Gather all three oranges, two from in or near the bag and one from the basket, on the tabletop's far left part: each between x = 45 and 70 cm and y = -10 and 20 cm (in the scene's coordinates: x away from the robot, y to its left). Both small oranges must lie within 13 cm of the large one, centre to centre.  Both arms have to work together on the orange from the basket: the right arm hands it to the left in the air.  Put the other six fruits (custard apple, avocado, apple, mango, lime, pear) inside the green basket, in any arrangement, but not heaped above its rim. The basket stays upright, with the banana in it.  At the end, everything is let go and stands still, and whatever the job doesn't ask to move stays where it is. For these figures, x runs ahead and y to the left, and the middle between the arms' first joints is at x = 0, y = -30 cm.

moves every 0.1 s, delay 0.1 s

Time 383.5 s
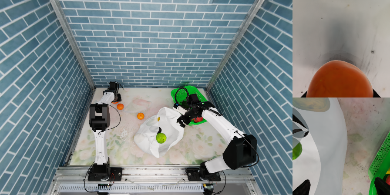C550 R566691357471594519563504577093 L432719415484589543595503530065

R426508475501481499500
R425512476501481499500
R423511479501481499500
R421506482503481500500
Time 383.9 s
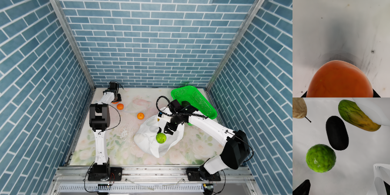C550 R541695346468594509540505591093 L432719415484589543595503530065

R419502483504481501500
R425502484504482501500
R432503484503484501500
R447503488502487500500
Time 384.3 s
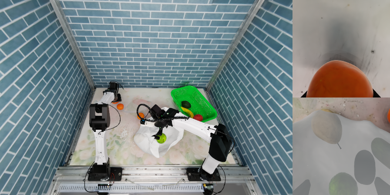C550 R515697340466594502517505598093 L432719415484589543595503530065

R457503490502489500500
R475501494502493499500
R488500496501496499500
R496500497
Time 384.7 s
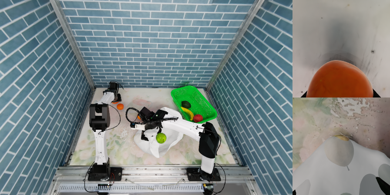C550 R501698337464593499507504600094 L432719415484589543595503530065

R497500498
R497500499
R497499499
R497500499
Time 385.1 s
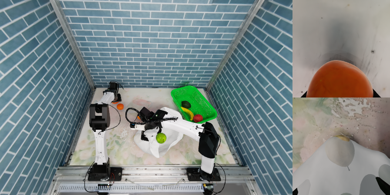C550 R501698337464593499506504600094 L432719415484589543595503530065

R498501498
R500502499
hold
hold
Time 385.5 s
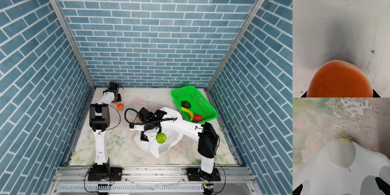C550 R500698336465594499505503600094 L432719415484589543595503530065

hold
R497504507500491500500 L500500499500500500523
R492508512500482500500 L500500499500500499523
R491512509500475500500 L500499500500500500520
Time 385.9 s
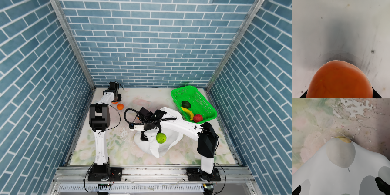C550 R500698337466594499504503600094 L432719415484589543595503530067

R495515502499471500500 L500499499
R497520495498478500500
R494524492498486502500
R490531491498493502500
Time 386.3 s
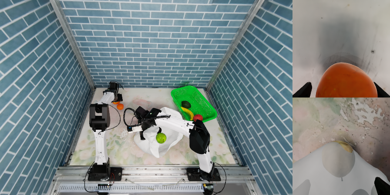C550 R496704339469595492478501598094 L432719415484589543595503530087

R488538492498497502500
R488539491497498502500
R488535491497499502500
R492522494498500502500
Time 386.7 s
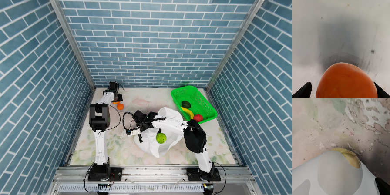C550 R493713339469595490475502597094 L432719415484589543595503530087

R494511496498501503500
R497505495498501502500
R500505494497501501500
R502506494496501501500
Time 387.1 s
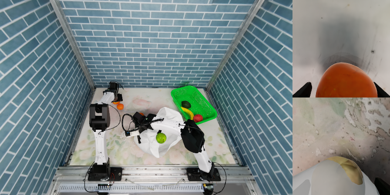C550 R491717339468594491474500596094 L432719415484589543595503530087

R502506494496501500500
R502504494497501500500
R500501496
R500501497
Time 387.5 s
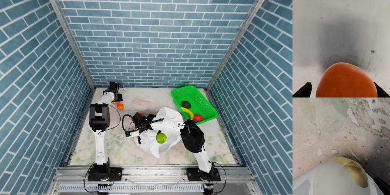C550 R491718338468594489474502597094 L432719415484589543595503530087

hold
hold
hold
hold
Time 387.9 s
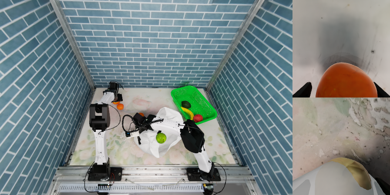C550 R491718337468594489475503597094 L432719415484589543595503530087

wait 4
R500500501500500500460
R500501501500500500460 L500500500
R500501501500500500460
R501500501500500500460
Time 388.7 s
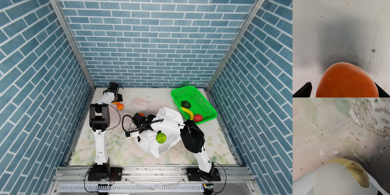C550 R491718337468594489475503597059 L432720415484589542595503530087

R501500501500500500460 L500498502
R500501501500500500460 L500497502
R505488504 L500498502
R510474507 L500498502
R521456517500504501490 L504486497
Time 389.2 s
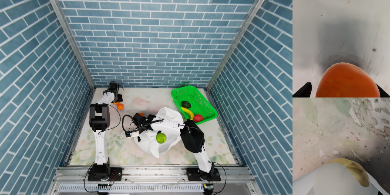C550 R492718337468594488475504597058 L432720414484589542595503530087

R529438526502508503490 L507475492
R541429541504515505490 L519464481500499499500
R548428549505521506490 L532459471499498499500
R553441554504524506490 L548466460496496499500
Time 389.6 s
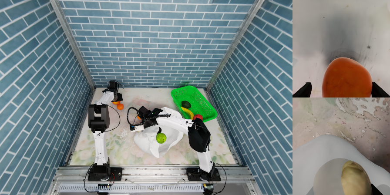C550 R499709342468594490482504598058 L433715413484589543595503530087

R557455557503526505490 L557477453494494498500
R558467559502526504490 L560490448492492498506
R557471560503526504490 L558499446491490498506
R555471561504526505490 L555502447491488499500
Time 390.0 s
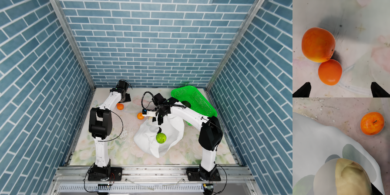C550 R521696363463593503512502599058 L455703399486590541595501530091

R554470562505526506490 L554503448491487499500
R555471563505527506490 L553502448492487500500
R555474564505527506490 L552502447492487500500
R555480564503527505490 L546501451492487501500
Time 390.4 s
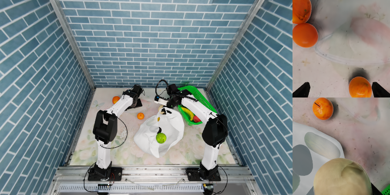C550 R538690379461591516536499593058 L474702386486593535594500535092

R555486563501526505490 L540500456493487501500
R556489563501527504490 L529497467495488501500
R557489561501527504490 L522500475496489502500
R557493561503527505490 L509505484496491503500
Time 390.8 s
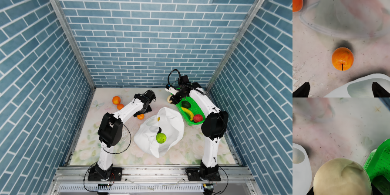C550 R559685402464588532564498577058 L493700370487595529591500542092

R559498561504528505490 L500507491496494504500
R557518555502528504490 L495510496496496505500
R554534553500529503490 L494510498497497505500
R538552538500526502490 L495510499497498505500
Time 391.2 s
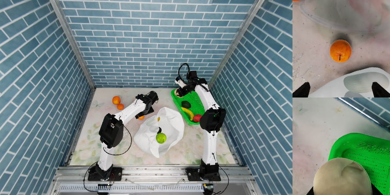C550 R577688419469585542582501557058 L495699367487595527589499546092

R526559530502523502490 L495510500497498505500
R515552519505516501490 L496510500497499504500
R509536520509510500490 L497508499498499503500
R508516523512507499490 L498504499
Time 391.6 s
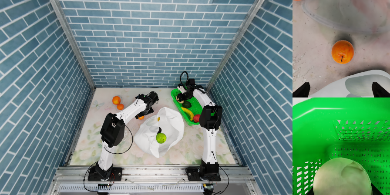C550 R584712421475589539591508540058 L494700367483595525588503548092

R507507523512505498490
R507498520511504498490
R507495516509503498490
R506494512506503498490
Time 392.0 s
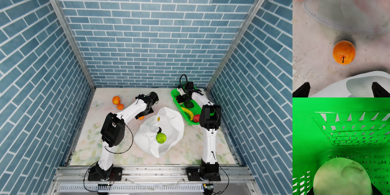C550 R585718423476587544592506538058 L494701367482595525588504548092

R507492510505503498490
R507492509505502498490
R506492509505502498490
R506493508504502498490
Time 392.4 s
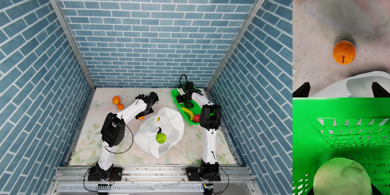C550 R585718424477586546593505537058 L494701367482595525588504548092

R505495505502502498490
R504495503
R502496502
R501496502
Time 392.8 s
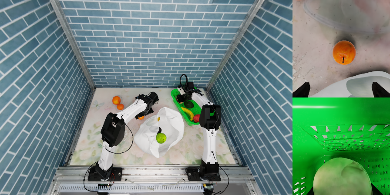C550 R586717426479585548593503536058 L494701367482595525588504548092

R500496502
R500496502
R499496502
R499497501
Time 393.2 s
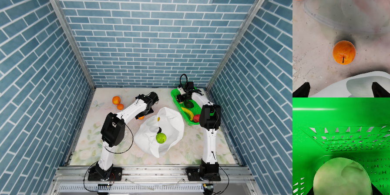C550 R586717426480585549593502536058 L494701367482595525588504548092

hold
hold
hold
hold
R500499499500500501519 L499509505500501500500
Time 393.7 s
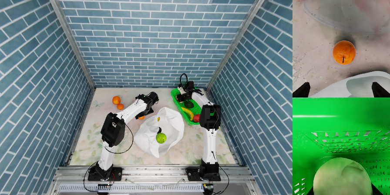C550 R586716426479585549593502536058 L494701367482595525588504548092

R500498500500500501519 L498518510500502500500
R500497500500500500516 L496532516500504500500
R499497500 L493544519499506501500
R499498500 L491548519499505501500
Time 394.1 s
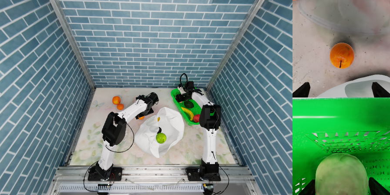C550 R586715427479585549593502536076 L494706370482595525588504547092

L494545519500504499500
L498536516501504498500
L499528513502503497500
L500518509501502497500
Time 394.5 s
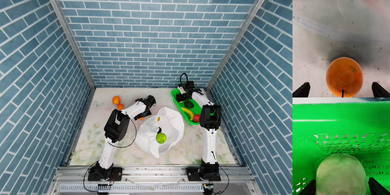C550 R586715427479585549593502536076 L491719374481595525589507545092

L500511505
L501507502
L501505500
L500505500
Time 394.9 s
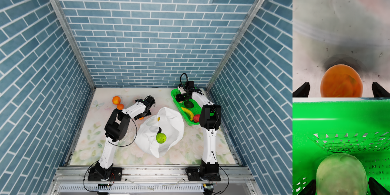C550 R586715426479585549593502536076 L491721376482595526590505544092

L500505499
L499505499
L498505498
L499503499
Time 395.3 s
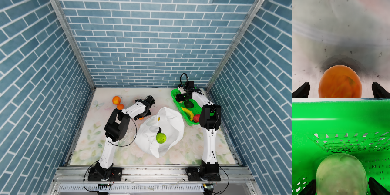C550 R586715426479585549593502536076 L491722376483595526590504543092

hold
hold
hold
R501486497 L500501500501500501460
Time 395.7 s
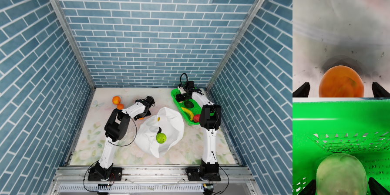C550 R586715426479585549593502536076 L491723376484595525590504543092

R502472494 L500501500501500501460
R502450487 L499501500500500501460
R502430482501502500500 L499500499500500501460
R494420465500506500500 L499500500500500501460
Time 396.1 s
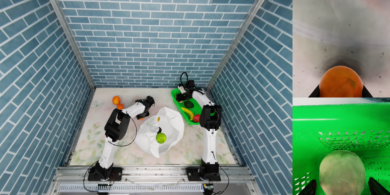C550 R586711425480586547593503535076 L491723376484595526590504543050

R487420451499510500500 L499501500500500501460
R476444433496513500519 L495489504500500501460
R465473421493514500519 L490478509
R460502417490516500510 L477463516501502501490
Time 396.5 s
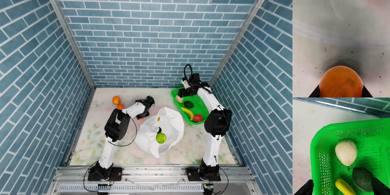C550 R582685411483584551596502528089 L491722376483595525590504543050

R462515421491518500500 L466453523502505500490
R465518426493519500500 L448453524502509500490
R466515430496520500500 L439450524502513499490
R465511433499521500500 L434452523504516498490
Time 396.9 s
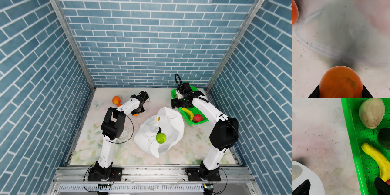C550 R567689383489590542599504516093 L478716382481595523591508541050

R465511433499521500500 L433458522505518497490
R467514432499522500500 L434469520505520497490
R470516430497523499500 L434478519505521497490
R473518428496523498500 L435486520506522497490
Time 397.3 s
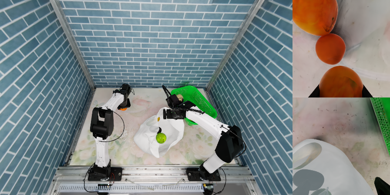C550 R551691360494591541600505503093 L452709389485596524595507531050

R474519427496523497500 L436488522507522498490
R480518432496523497500 L442497523508522498490
R485517438496522496500 L447506524508521498490
R494517452497520495500 L463517523507518498490
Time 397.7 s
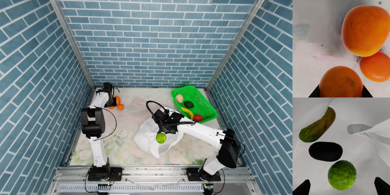C550 R537695337497593537599507489094 L427710393490596527598505518050

R498517462497517494500 L474523522507515498490
R504513478499513494500 L490517521508512498490
R508508490500509494500 L498513519509509499490
R510505498501506494500 L503505515508506499490
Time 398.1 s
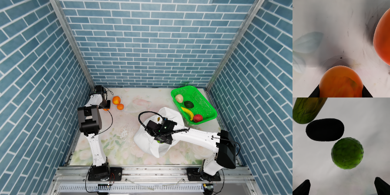C550 R532698324502594534597507476094 L416720395493596527600505507050

R510504500501503494500 L504500513507504498490
R509505500501502494500 L504494513506503498490
R509505500501501493500 L504493511506502498490
R508504500501500494500 L503494510505502498490
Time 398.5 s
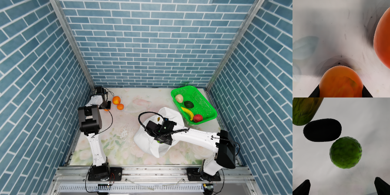C550 R532698324504594534596506472094 L416723397494595530600505504050

R506503500501500496500 L503493510505501498490
R503500500 L503494508504501498490
L502495506503501499490
L501496504
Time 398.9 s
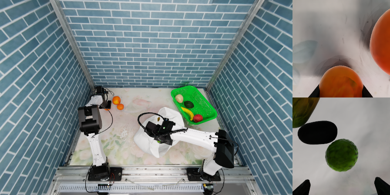C550 R534699324508593535596503472094 L417722398496595532600503503050

L500496503
L500497502
L499497501
L499497501
L499497501
L499497501
L499497501
L499497501
L499497501
L500497501
L500498501
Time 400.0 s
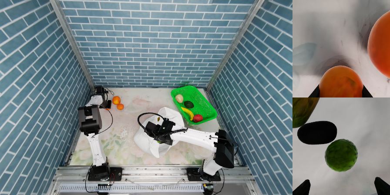C550 R534699324508593535596502472094 L417722399497594533600503503050

hold
hold
hold
R501513503499501500500 L500499499500499500529
R501525507499503500500 L500499499500499500529
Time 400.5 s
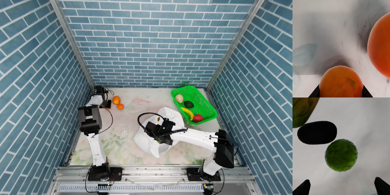C550 R534699324508593535596502472094 L417722399496594534600503503051

R503539512499504500500 L500498499500499500525
R502547517499505500500 L500498499
R501544519500504501500 L500498499
R498537518500502503500 L500498500
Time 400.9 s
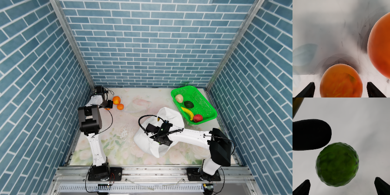C550 R536708325511594533595499470094 L417722399496594534600503503077

R495522513501500504500 L500498499
R495511509501500503500 L500498499
R495505506 L500498499
R498504504 L500498500
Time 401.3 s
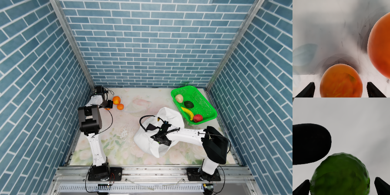C550 R536716329510593534594501467094 L417722399496594534600503503077

R499505503 L500498499
R500505503 L500498500
R500504502 L500498500
R500502501 L500498500
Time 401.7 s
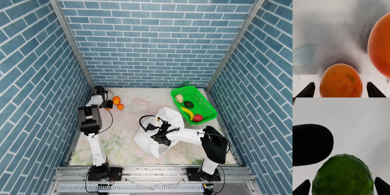C550 R536716329510593534594502467094 L417722399497594533600503503077

L500498500
L500498500
L500498500
L500498501
L500498500
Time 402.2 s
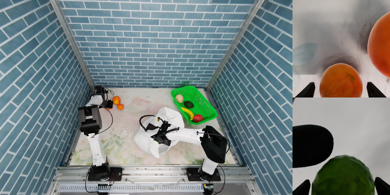C550 R536717330510594534595502467094 L417722399497594533600503503077

hold
hold
hold
hold
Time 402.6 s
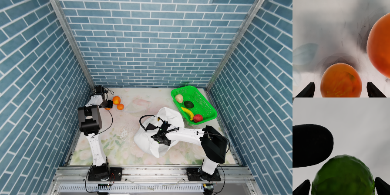C550 R536717330510594534595502467094 L417721399496594534600503503077

hold
hold
R500500500500500500460 L500489494
R500501500500500500460 L500476487
R500500500500500500460 L500455478
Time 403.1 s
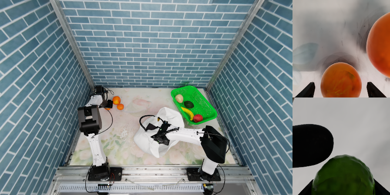C550 R536717330510594534595502467071 L417720399496594534600503503077

R500500500500500500460 L500441471
R500500500500500500460 L499439465
R500501500500500500460 L498443464496500500500
R503486500 L498456469495501500517
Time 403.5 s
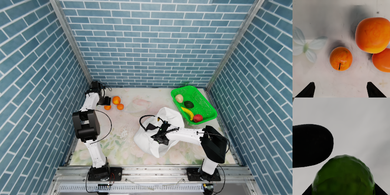C550 R536717330510594534595502467068 L417702393496593537600503504077

R506471501 L499467473495501499517
R512448501500504500490 L500487479494502499509
R514426502502508500490 L500499486494501499500
R528416507503515500490 L500505493495501499500
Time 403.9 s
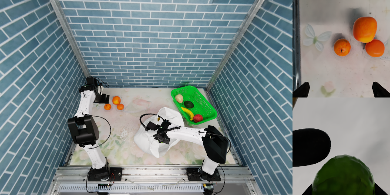C550 R537711330512594532594500466068 L417687386495593536600504504093

R545417510503521497490 L499506497497501499500
R569437519502526493490 L498505500
R582453525502527491490 L498505500
R588471530503527491490 L498505501
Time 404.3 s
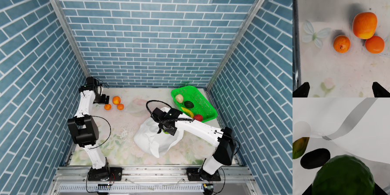C550 R543690335514594533587504451068 L417687384495594534600503504093

R585480534504525492490 L499505501
R581487538506523493490 L500505502
R577491541506522493490 L500505501
R575494544507521493490 L500506501
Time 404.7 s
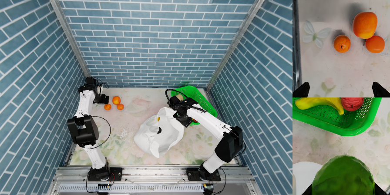C550 R572686348531592523564498423068 L417686384496594534600503503093

R572497547507520492490 L500505501
R571500550507520492490 L500504501
R571501550507521492490
R571508550507521492490
